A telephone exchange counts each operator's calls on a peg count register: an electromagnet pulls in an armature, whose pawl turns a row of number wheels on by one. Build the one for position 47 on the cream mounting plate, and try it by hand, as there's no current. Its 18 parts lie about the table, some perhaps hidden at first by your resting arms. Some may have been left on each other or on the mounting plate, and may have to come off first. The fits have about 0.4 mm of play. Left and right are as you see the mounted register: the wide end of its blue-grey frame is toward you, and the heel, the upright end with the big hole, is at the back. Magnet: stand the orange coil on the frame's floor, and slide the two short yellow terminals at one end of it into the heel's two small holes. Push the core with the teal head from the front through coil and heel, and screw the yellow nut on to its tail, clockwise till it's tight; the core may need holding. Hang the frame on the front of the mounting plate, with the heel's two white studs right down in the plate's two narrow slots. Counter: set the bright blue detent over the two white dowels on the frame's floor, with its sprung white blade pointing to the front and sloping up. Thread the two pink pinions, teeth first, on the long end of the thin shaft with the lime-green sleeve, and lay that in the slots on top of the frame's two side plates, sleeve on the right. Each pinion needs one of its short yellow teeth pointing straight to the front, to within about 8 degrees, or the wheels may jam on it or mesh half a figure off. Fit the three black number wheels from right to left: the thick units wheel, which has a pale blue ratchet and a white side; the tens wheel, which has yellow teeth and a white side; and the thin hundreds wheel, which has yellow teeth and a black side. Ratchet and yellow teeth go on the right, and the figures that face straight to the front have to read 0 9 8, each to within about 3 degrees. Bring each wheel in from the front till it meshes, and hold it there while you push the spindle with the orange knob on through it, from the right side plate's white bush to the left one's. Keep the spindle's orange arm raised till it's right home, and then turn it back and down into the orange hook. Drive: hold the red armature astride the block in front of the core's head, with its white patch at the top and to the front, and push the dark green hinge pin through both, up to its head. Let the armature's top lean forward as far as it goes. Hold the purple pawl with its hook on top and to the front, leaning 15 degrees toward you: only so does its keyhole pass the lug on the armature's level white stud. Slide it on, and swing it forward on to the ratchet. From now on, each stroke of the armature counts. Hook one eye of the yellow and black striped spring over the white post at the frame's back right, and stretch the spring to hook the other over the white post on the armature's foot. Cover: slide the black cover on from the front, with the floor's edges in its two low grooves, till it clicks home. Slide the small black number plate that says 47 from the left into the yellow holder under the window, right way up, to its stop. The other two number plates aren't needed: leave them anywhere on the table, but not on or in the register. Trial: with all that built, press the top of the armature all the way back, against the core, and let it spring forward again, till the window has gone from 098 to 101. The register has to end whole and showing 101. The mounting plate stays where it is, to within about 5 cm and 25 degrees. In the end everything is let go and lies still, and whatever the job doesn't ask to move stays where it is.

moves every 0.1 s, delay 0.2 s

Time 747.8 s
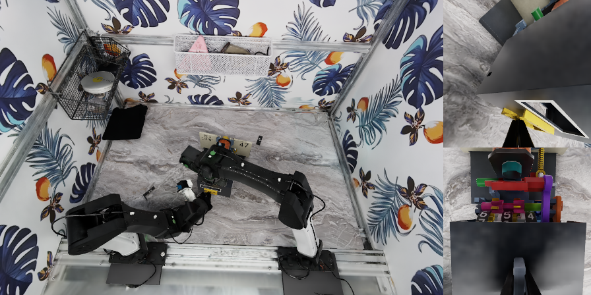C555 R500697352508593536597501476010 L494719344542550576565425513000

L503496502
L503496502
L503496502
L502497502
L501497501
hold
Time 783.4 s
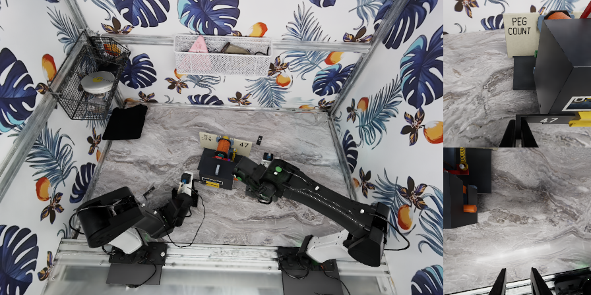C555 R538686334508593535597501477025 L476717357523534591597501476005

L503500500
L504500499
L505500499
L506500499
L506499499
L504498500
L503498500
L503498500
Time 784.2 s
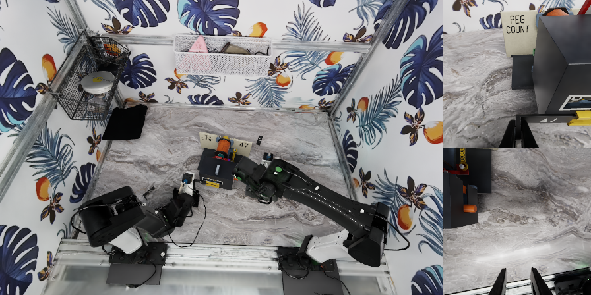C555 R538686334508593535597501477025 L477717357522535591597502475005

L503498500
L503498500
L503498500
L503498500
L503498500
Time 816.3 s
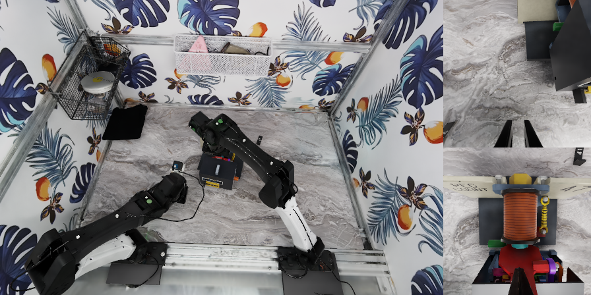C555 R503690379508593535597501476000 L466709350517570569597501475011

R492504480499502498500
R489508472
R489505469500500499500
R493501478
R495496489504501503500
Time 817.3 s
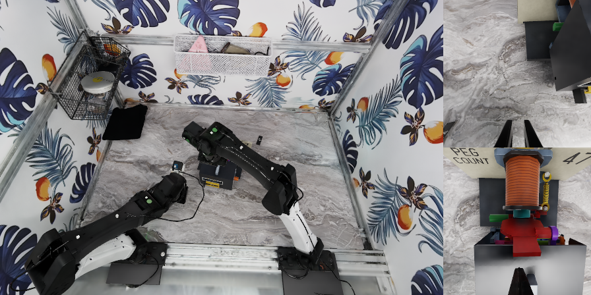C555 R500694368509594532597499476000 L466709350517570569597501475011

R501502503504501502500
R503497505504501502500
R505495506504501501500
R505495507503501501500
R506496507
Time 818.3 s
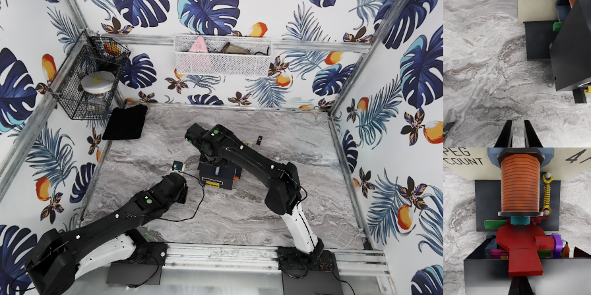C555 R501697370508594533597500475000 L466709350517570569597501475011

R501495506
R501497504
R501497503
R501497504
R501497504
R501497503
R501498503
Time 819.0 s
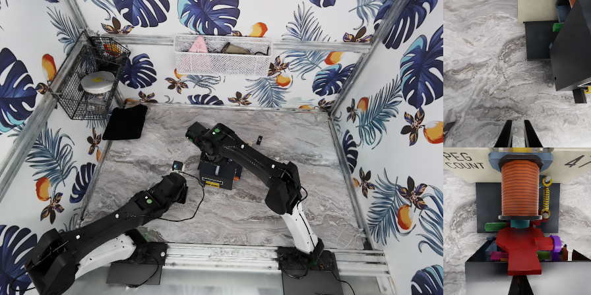C555 R502696371508594533597500476000 L466709350517570569597501475011

R500498503
R500498503
R500498502
R500499502
hold
hold
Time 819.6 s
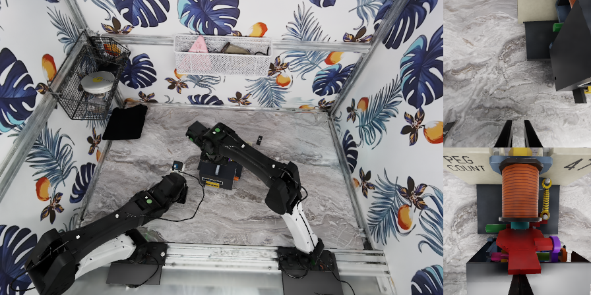C555 R502696372508594534597500476000 L466709350517570569597501475011

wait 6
R500501500
R501501501
R501501503
R501501504
R501501503
R501502501
R500504500
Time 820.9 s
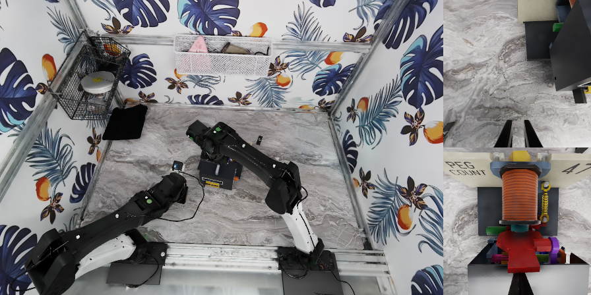C555 R502695373507593535597501476000 L466709350517570569597501475011

R500504500
R500505500
R500505500
R500505500
R501505500
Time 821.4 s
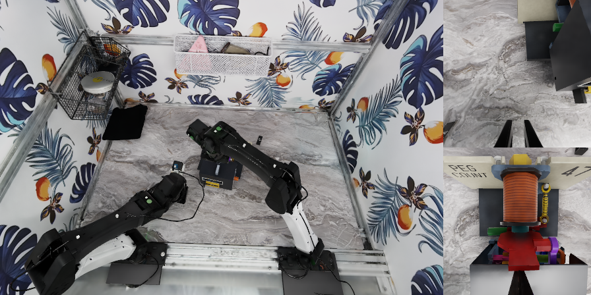C555 R502695373507593535597501476000 L466709350517570569597501475011

R500505500
R500505500
R500504500
R500502500
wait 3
R500500501
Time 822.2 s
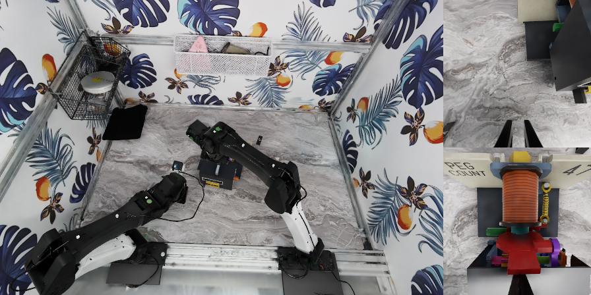C555 R502696373508593535597501476000 L466709350517570569597501475011

R500500502
R501500503
R501500504
R501500504
R500500503
R500500503
R500500503
hold
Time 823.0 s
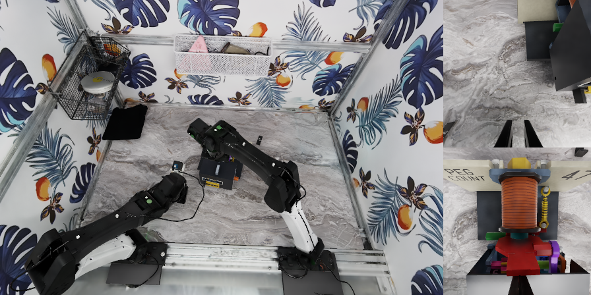C555 R503696375508593535597501475000 L466709350517570569597501475011

hold
hold
R499500498
R499500498
R499500498
R499500498
R499500498
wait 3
R500500500
R500499502
R500499503
R501499505
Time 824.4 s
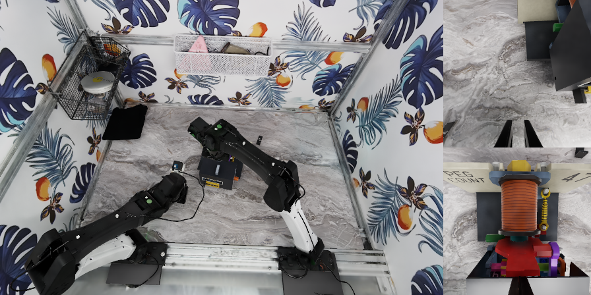C555 R503696376508593535597500476000 L466709350517570569597501475011

R501500506
R502500506
R502500507
R503500507
R502500508
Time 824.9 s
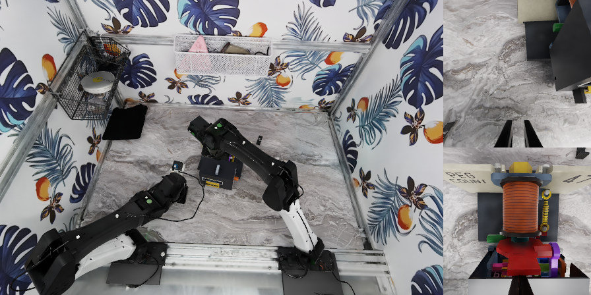C555 R503695376508594534597500476000 L466709350517570569597501475011

R502500508
R502500506
R503501506
R503500506
R503500506
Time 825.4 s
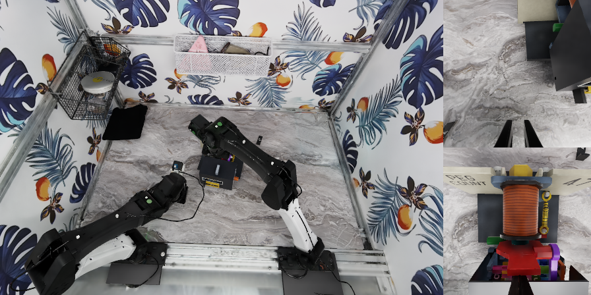C555 R503695377508594533597500477000 L466709350517570569597501475011

R503500506
R503500506
R502501505
R502500505
R502500505
R501500504
R501500504
R501500504
R501500503
R501500503
R501500503
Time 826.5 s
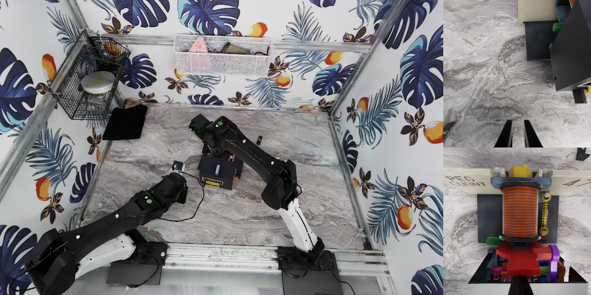C555 R503695378508594533597500477000 L466709350517570569597501475011

R501500503
R501500503
R501500503
R501500503
R501500503
R501500502
R501500502
R501500502
R499501498
R497501493
R496500488
R495500483
R494494484
R493488480502500503500
R492483477501499504500
R491483474500499504500
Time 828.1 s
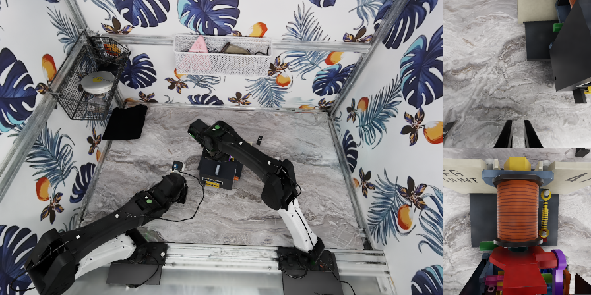C555 R504700377512593534597497474000 L466709350517570569597501475011

R493483475499498503500
R492484473498497503500
R492484470497497503500
R491484467496496503500
R491485466496496503500
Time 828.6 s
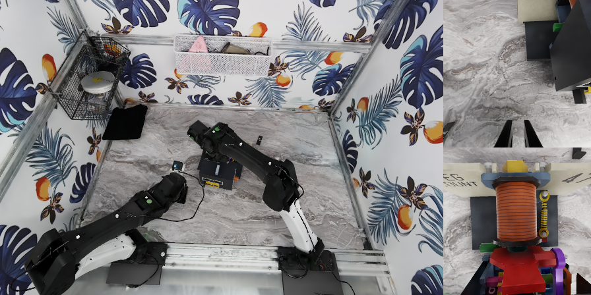C555 R504700377512592537596498472000 L466709350517570569597501475011

R491485466495496503500
R490485467495496504500
R491486468494496504500
R491486468493495504500
R491486468493495504500
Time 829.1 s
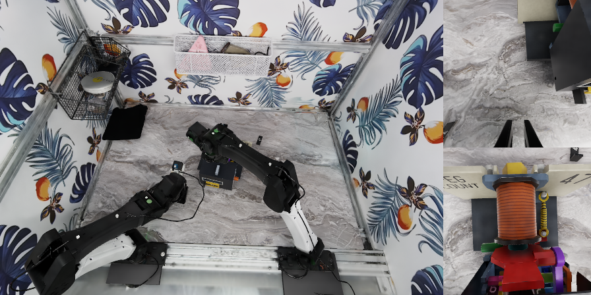C555 R503699377513591539596499471000 L466709350517570569597501475011

R491486468493495504500
R492489470493496503500
R496495477493497502500
R500502488495499500500
R503503498
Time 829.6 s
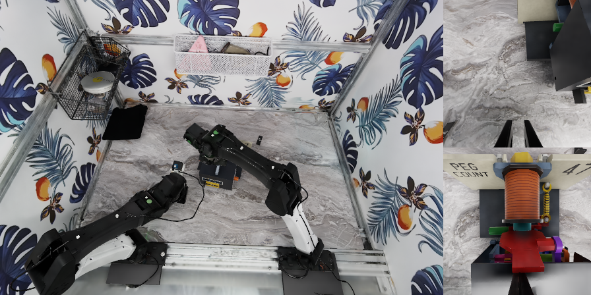C555 R500695370508593537597501476000 L466709350517570569597501475011

R503502501
R501501503
R501500503
R500500503
R500500503
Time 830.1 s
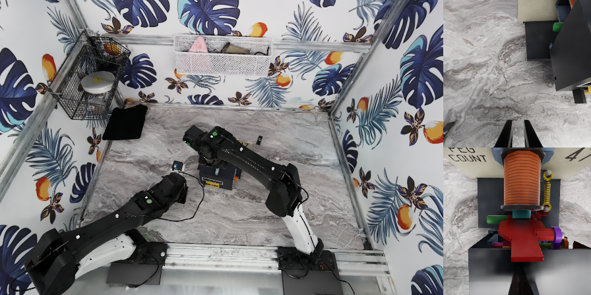C555 R500696368508594534597500476000 L466709350517570569597501475011

R500500503
R500500503
R500500502
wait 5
R500500503
R501500504
R502500506
R502501507
R501500507
R500500507
R500501507
R500502507
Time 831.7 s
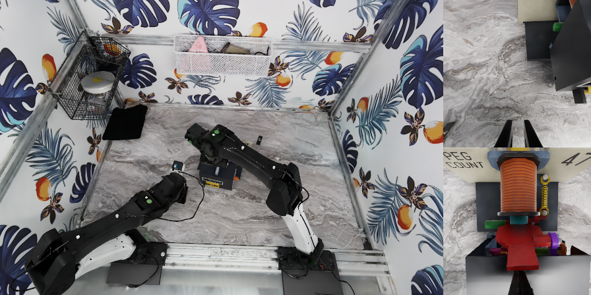C555 R501695370508593535597501474000 L466709350517570569597501475011

R500504505
R499504504
R499505503
R499505503
R499505503
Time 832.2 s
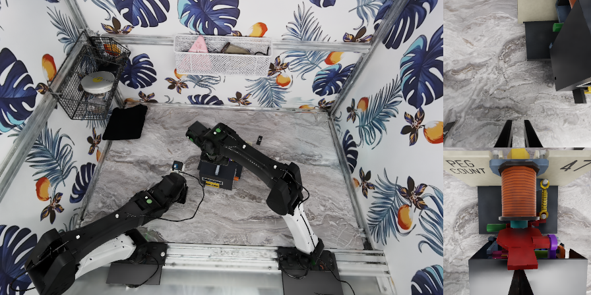C555 R502694371508593535597502475000 L466709350517570569597501475011

R499506502
R500506501
R500505500
R501502500
hold
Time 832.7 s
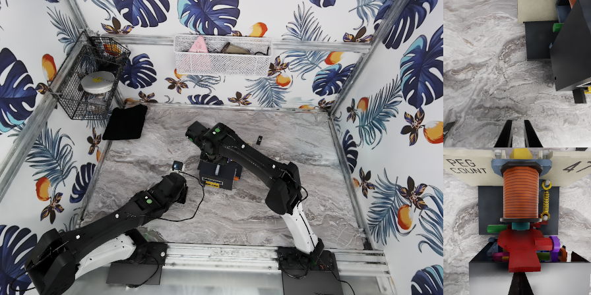C555 R501696372508593535597501476000 L466709350517570569597501475011

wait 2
R501500502
R502500504
R502500506
R502500506
R501499506
R501499506
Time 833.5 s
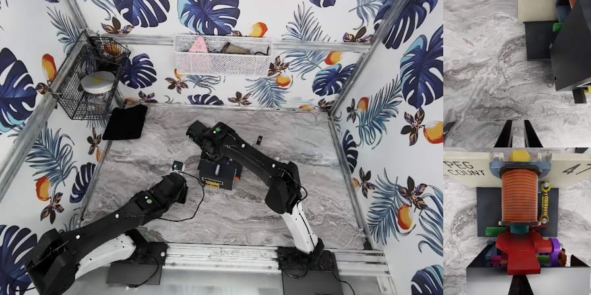C555 R502696373508593535597500476000 L466709350517570569597501475011

R501499507
R501500506
R501500506
R501500505
R501500505
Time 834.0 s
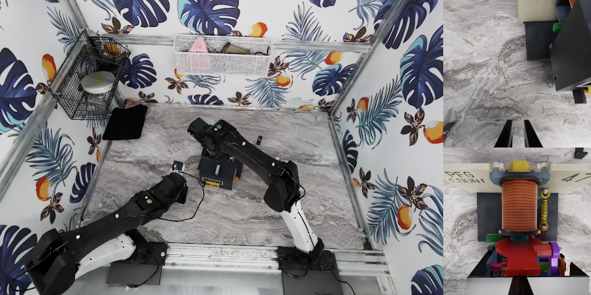C555 R503695376509593535597500476000 L466709350517570569597501475011

R501499505
R500499505
R500499506
R501500505
R501500505
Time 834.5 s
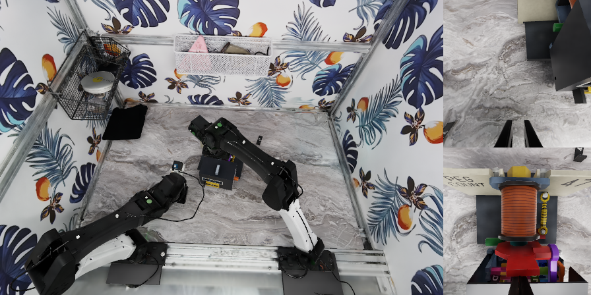C555 R503695377509593534597499476000 L466709350517570569597501475011

R501499505
R501499505
R501500505
R501499505
R501499504
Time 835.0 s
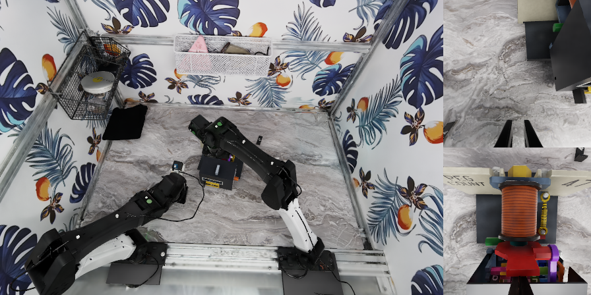C555 R503695377509594534597499477000 L466709350517570569597501475011

R500500504
R500499504
R500499504
R500499504
R500499504
R500500503
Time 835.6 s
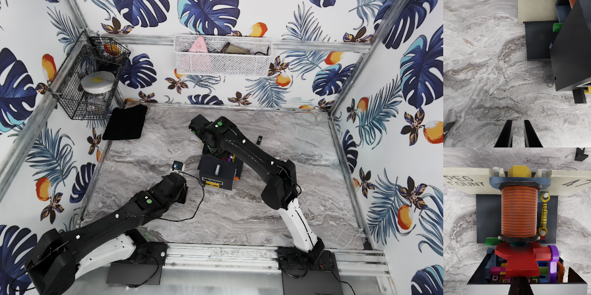C555 R503695378509594533597499477000 L466709350517570569597501475011

R500500503
R500500503
R500500503
R500500503
R500500503
R500500503
R500500503
R498500498
R495500493502501501500
R494499488
R494495484
R493488480
R493483475
R494482470499499502500
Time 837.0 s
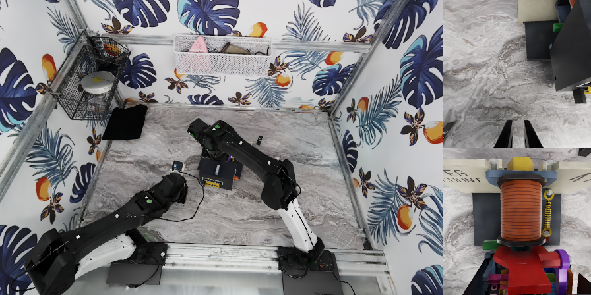C555 R503700378510593534597499475000 L466709350517570569597501475011

R494483466
R496480464496498500500
R498476462495497499500
R498472464494496499500
R499469465494496499500
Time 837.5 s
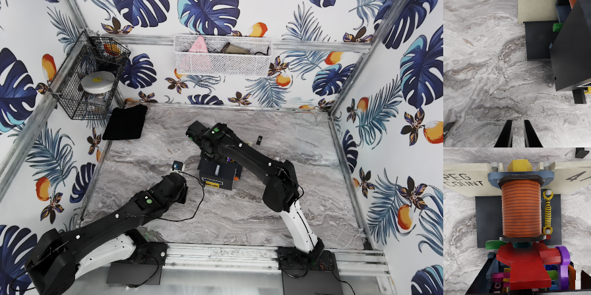C555 R502698376511592538596500472000 L466709350517570569597501475011

R501466462494497500500
R503468458493498499500
R505469448493497498500
R506466440494496499500
R506473446493495499500
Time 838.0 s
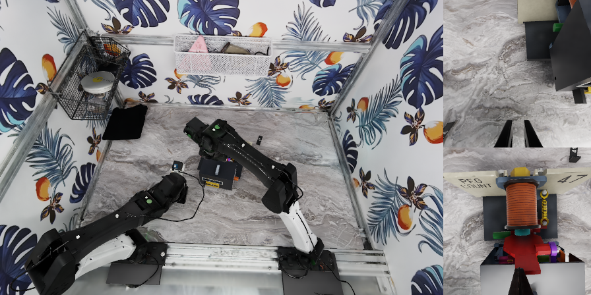C555 R501689373509591539596503472000 L466709350517570569597501475011

R508478456494496499500
R508485467494497499500
R508492470493498497500
R506493471493497497500
R506492471493497498500
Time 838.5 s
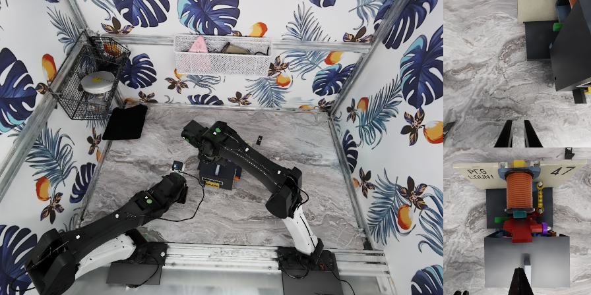C555 R500684367508591540596504473000 L466709350517570569597501475011

R504491474494497499500
R504492479494498499500
R505496486495499499500
R503500493496500499500
R501502497
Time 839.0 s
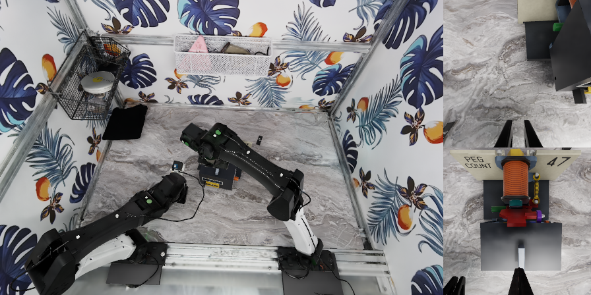C555 R501682360508593536597501475000 L466709350517570569597501475011

hold
R499501501
R498501502
R499502502
R499502502
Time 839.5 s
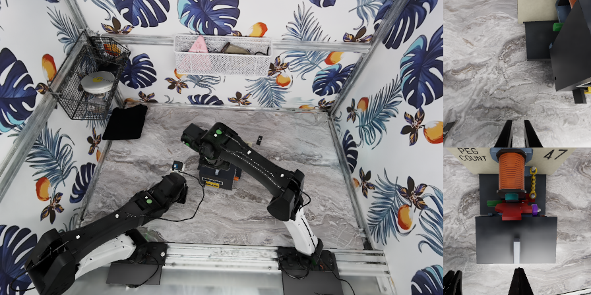C555 R502682359508594534597501475000 L466709350517570569597501475011

R499502502
R499502502
R499502502
R499502502
R500502501
R500502501
R501502501
R501502501
R501502501
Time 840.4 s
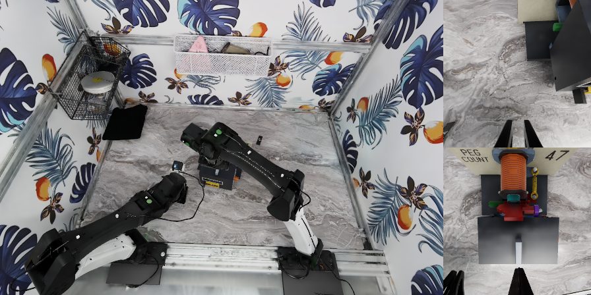C555 R501682359508594535597501475000 L466709350517570569597501475011

R501506491507502501500 L496499511501503499519
R501510481514504503500 L493497521501507499519
R505511470517503502500 L487498528501506499510
R500500470519501506500 L488499527501507499500
R498494482517502508500 L495497521502507499500
R500506491514502506500 L493493524502505498500
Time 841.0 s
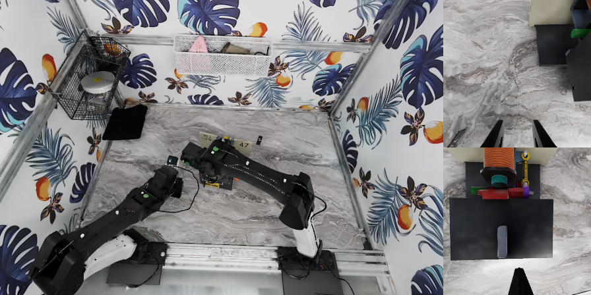C555 R504690348512590541597498476000 L459710357515572568597501477029

R499518497512502504500 L489492528502504499500
R499528501510501502500 L491492524502502499500
R496528505509500503500 L499492515503503499500
R495527508509500504500 L506492507503504498500
R495524509509500503500 L507492505503504498500
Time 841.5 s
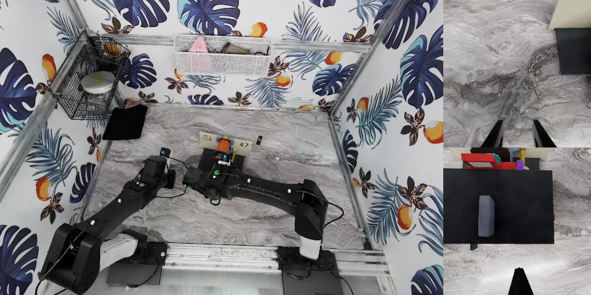C555 R506701344512586549597500476000 L452711364513572568598502479029

R495515508508500503500 L507493505503503498500
R496512508507500502500 L506493505503503498500
R499513507505499500500 L505493505503503498500
R502516506504499498500 L504494504502502499500
R503516505504499497500 L503495503
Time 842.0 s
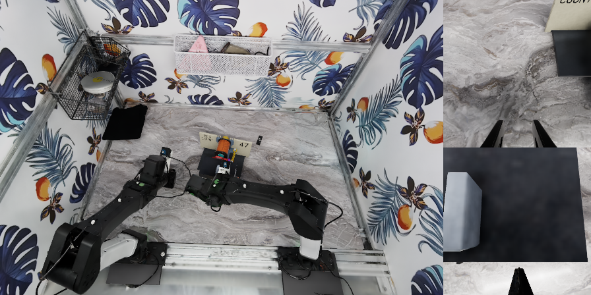C555 R506709346510584553597504475000 L453710365516571568597501477029

R503512505503499497500 L501496502
R504509507503499496500 L501498501
R506505509502499496500
R507504509502499495500
R508505509501500495500
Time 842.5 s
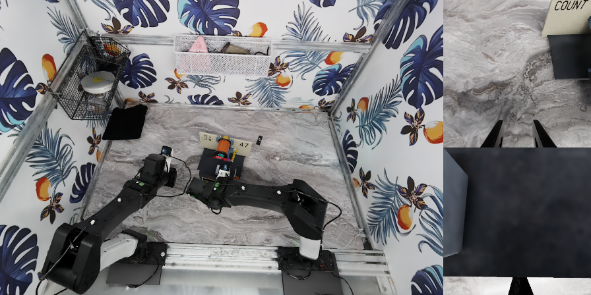C555 R506713346509583555597505476000 L454709366517570569597500476029

R507505508501500495500
R506504507501499496500
R505504507501499496500
R504503507501499496500
R504503507501499496500
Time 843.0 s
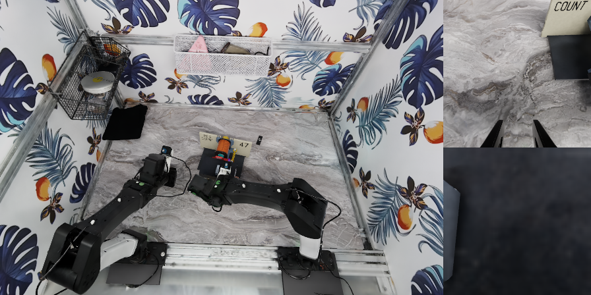C555 R507713349511583555597504475000 L454709366517570569597500476029

R504503506501499497500
R503503505501499497500
R502503503501499497500
R502503503501499497500
R503503503501499497500
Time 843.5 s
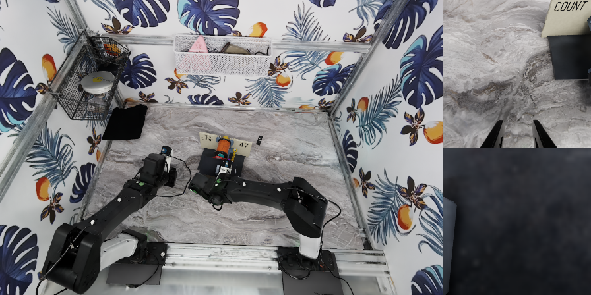C555 R507713350511583555597503476000 L454709366517570569597500476029

R502503503501499497500
R502503503501500497500
R502502503
R502500502
R502497502
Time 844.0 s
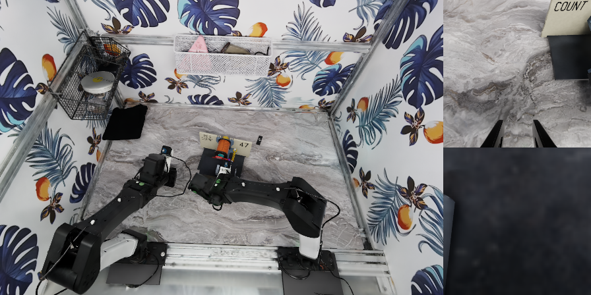C555 R508714350512583554597501476000 L454709366517570569597500476029

R501497502
R501497502
R501497502
R501497496
R501497490502502500500
R502495482501501500500
R504494476500501500500
R515490472496500500530
R528484472494500501530
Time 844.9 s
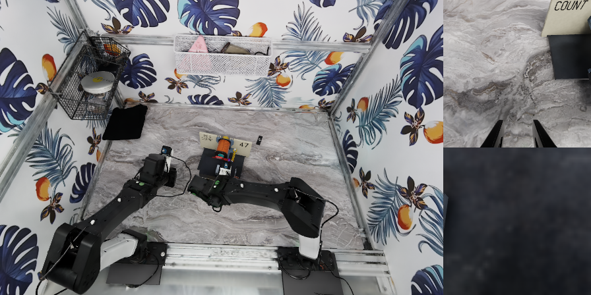C555 R508714348515581557597499475000 L454709366517570569597500476029

R531481477494500502519
R533478477494500503500
R534482476493500503500
R533487476492499502500
R533487476491499502500
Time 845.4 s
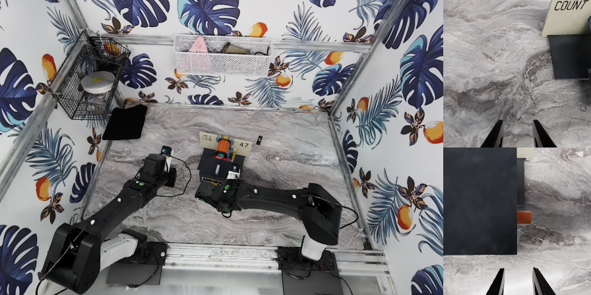C555 R519706342516581556597498476029 L454709366517570569597500476029

R530488477490499502500
R528490477490499502500
R522495479491499502500
R526492477491499503500
R531487476492499504500
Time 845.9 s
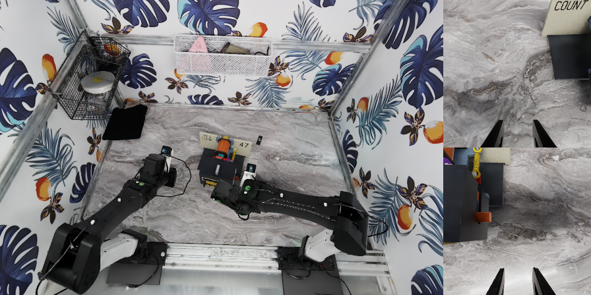C555 R530699337515582555597499475029 L454709366517570569597500476029

R525489478492499504500
R515495482492498504500
R505505485492498501500
R502509487492498501500
R500509488492498501500
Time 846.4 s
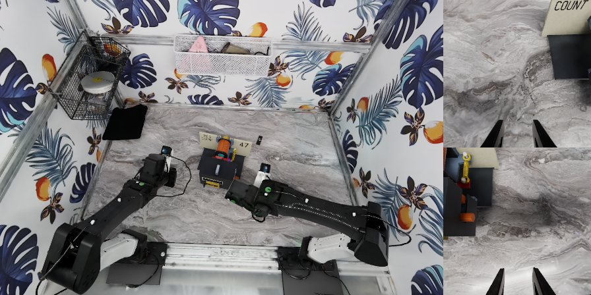C555 R538693334513583554597501475029 L454709366517570569597500476029

R500509488493498502500
R499507489494498502500
R499504492496499502500
R498500496498500502500
R499499498
